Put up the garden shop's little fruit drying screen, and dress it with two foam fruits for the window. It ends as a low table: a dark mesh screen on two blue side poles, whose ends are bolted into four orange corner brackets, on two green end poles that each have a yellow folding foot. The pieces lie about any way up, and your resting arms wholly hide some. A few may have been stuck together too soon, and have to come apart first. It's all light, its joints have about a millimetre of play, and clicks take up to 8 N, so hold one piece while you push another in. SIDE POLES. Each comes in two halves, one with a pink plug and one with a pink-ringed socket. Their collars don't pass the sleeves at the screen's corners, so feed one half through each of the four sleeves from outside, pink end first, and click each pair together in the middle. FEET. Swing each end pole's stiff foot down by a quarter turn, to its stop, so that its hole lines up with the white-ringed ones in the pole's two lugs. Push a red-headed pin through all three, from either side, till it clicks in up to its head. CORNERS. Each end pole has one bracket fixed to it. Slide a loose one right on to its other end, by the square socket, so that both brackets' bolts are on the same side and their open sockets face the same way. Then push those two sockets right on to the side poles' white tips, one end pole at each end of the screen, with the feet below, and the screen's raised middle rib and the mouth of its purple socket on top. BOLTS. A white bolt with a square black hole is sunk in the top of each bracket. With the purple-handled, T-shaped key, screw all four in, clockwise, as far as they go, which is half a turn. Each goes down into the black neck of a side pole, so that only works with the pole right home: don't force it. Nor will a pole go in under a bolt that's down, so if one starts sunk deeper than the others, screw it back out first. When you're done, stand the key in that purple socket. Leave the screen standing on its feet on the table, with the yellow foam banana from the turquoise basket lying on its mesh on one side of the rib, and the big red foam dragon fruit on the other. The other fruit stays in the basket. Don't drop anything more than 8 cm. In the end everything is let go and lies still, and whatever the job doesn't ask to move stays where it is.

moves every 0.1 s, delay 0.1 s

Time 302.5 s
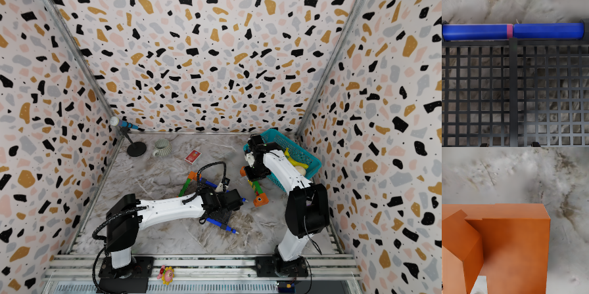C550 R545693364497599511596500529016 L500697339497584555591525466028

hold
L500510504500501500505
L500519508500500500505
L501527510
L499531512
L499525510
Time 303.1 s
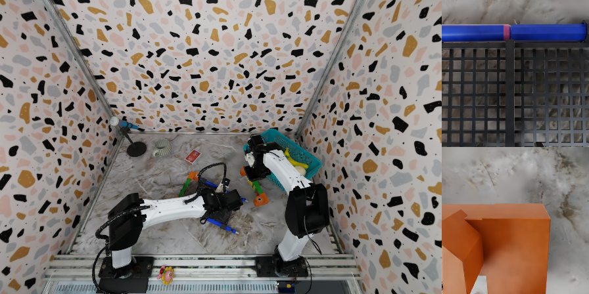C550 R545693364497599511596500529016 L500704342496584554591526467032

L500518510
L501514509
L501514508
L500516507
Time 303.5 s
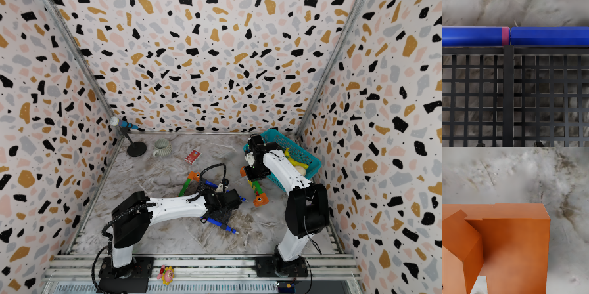C550 R545693364497599511596500529016 L500707344497583555591525467032

L499514505
L498514505
L498513505
L498514505
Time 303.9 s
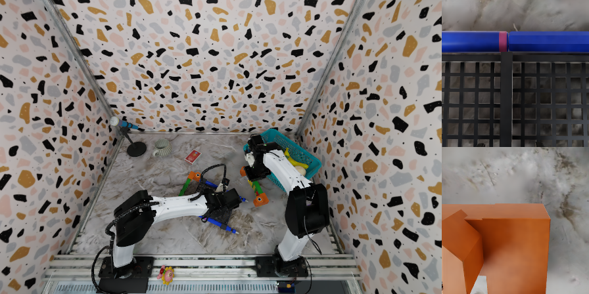C550 R545693364497599511596500529016 L500709346497583556591525467032

L498512503
L498510501
L498508500
L498507500
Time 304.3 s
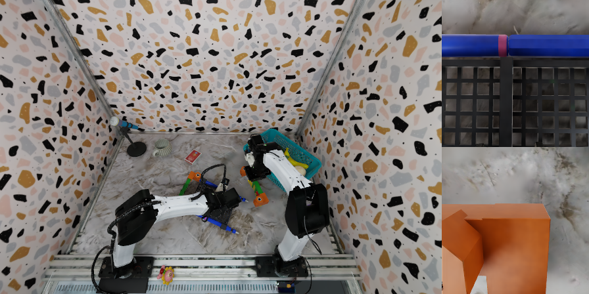C550 R545693364497599511596500529016 L500710347497583556591525467032

L498508499
L497507499
L498507499
L499504500
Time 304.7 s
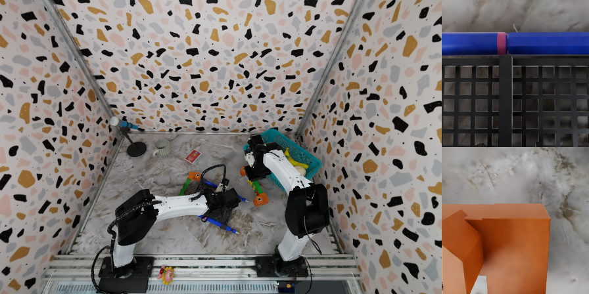C550 R545693364497599511596500529016 L499711347497584555591525466032

hold
hold
hold
hold
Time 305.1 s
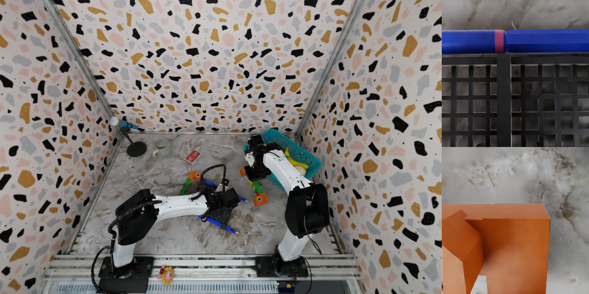C550 R545693364497599511596500529016 L500712347498584554591525466032

hold
L498501501500500501495
L497501502499500501495
L497501502499500501489
L498501501500500501491
L499501500500500501495
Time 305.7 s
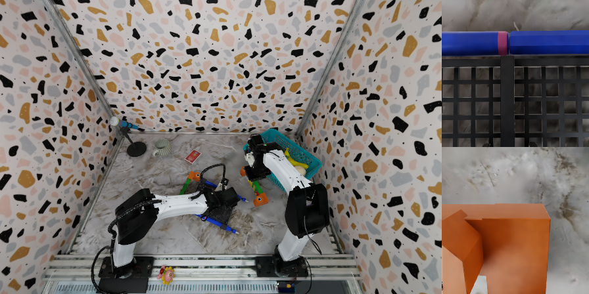C550 R545693364497599511596500529016 L499712347497584554591525466021

hold
hold
hold
L500499499500500500479
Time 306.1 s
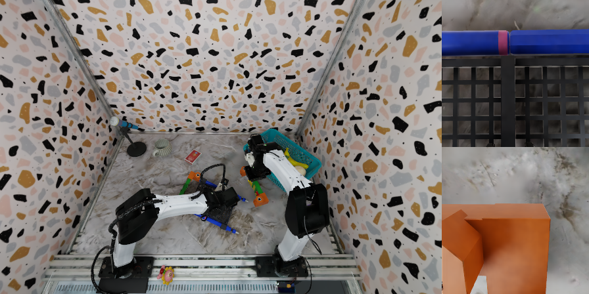C550 R545693364497599511596500529016 L499712347497584554591525466014

L500499500500500500479
L500499499500500500493
L500499499500500500493
L500499499500500500493
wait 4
L500492500
R499499501 L502485499
L500476498500499499493
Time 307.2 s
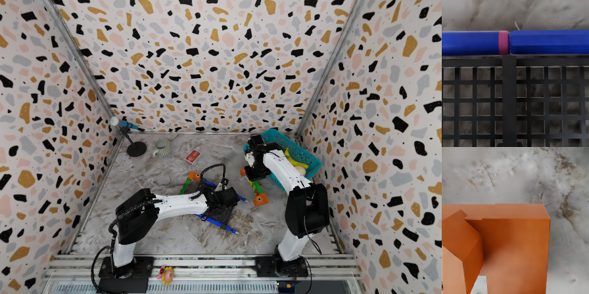C550 R545693364497599512596500529016 L499712347496584553590526466008

L498467498500498498493
L483459494500488493493
L470451490500478488493
R493502498 L450448483502464483493
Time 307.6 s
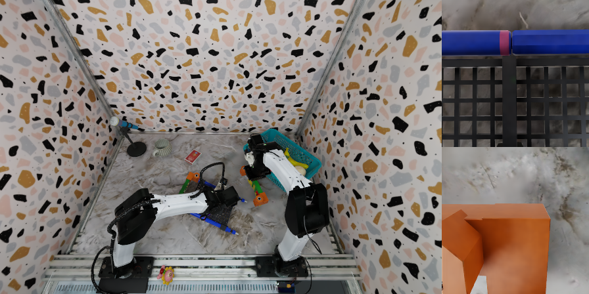C550 R544692365497599512596499529016 L494706343494587549595520475008

R485504496501500500490 L433454478503453480493
R475507493 L432466480503453482493
R469510491 L438476483503456485493
R467513487499502501490 L462483492503470490493
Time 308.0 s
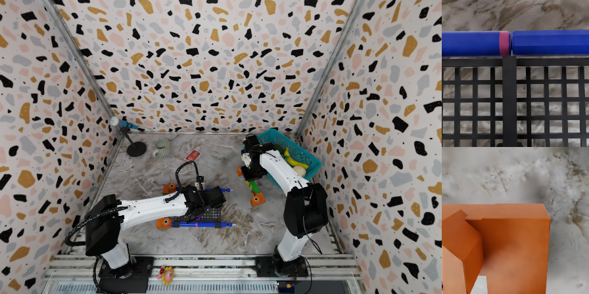C550 R536693363496599513595499532016 L476698336488588546599505516008

R467514485499504501490 L480486498504482494493
R470513486499504501490 L492488503504491496493
R473512487499504500490 L493488503504495498493
R478510490499505500490 L493488503504497499493
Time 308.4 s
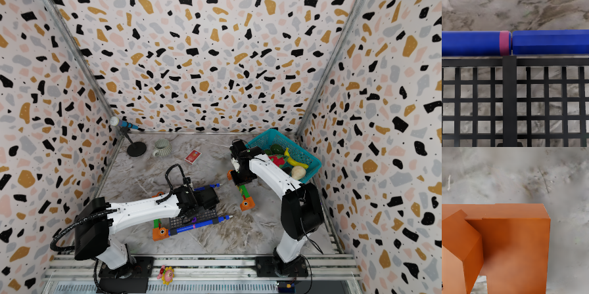C550 R526695359495599513595500533016 L474698335487588545596501527008

R482508491499504500490 L493488503503498500493
R490506494499504500490 L494489503503499500493
R496505496499504500490 L494491504503499501493
R500504498500503500490 L497494504
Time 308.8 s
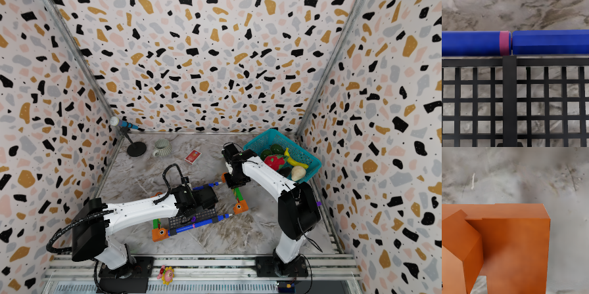C550 R522696358495599513595501531016 L473696335487588546596500528008

R500503499 L498496504
R500503498 L500497503
R500503498 L501498503
R500504498 L502498502
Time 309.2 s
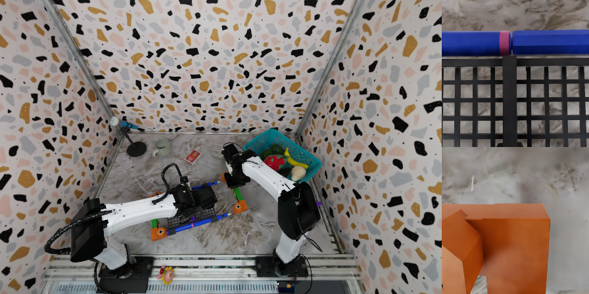C550 R522696358495599513596501529016 L472695335486587547596501528008

R501504497 L502498502
R501503497 L502499501
R500501498 L502499501
L502499501
